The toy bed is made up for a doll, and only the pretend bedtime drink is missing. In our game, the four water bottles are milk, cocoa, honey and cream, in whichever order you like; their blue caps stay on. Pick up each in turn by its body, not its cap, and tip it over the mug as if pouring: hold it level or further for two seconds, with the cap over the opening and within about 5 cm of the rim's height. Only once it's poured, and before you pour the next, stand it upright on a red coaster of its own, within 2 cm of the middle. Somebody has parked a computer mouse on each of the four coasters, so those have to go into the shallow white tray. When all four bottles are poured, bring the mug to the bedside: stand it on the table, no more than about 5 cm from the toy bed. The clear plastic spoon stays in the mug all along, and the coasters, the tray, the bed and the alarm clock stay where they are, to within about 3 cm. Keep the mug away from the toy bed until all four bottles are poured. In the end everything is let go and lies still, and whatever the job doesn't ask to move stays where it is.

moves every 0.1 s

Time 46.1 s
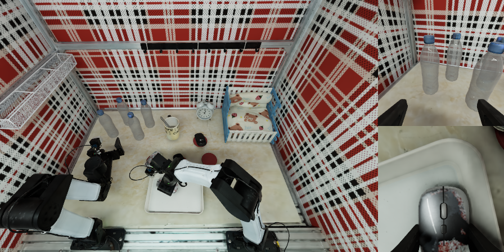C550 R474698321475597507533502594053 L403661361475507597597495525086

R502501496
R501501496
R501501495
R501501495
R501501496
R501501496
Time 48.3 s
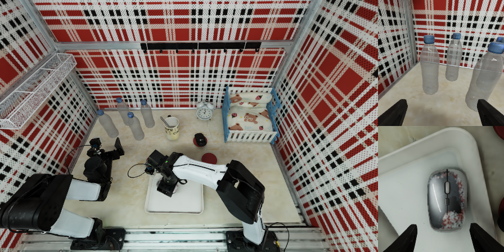C550 R477688318483599502537504593064 L403661361475507597597495525086

R518449521496528494500
R525456535494538492500
R533474553493546489500
R539496562490550485500
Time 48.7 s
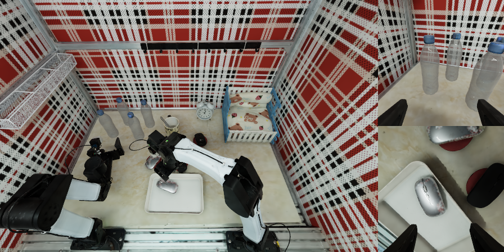C550 R479674327484599503562507578064 L403661361475507597597495525086

R537512558490544485500
R532515550491537487500
R523508535495525492500
R515501525499517495500
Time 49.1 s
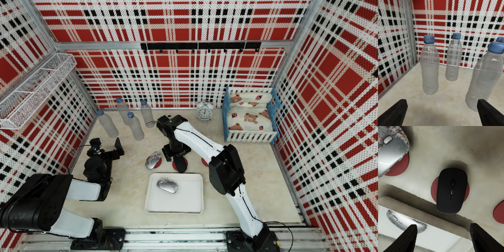C550 R487679346495600498589505546064 L403661361475507597597495525086

R511498512500509496500
R508498506501505497500
R508500504500503497500
R508501504501502497500
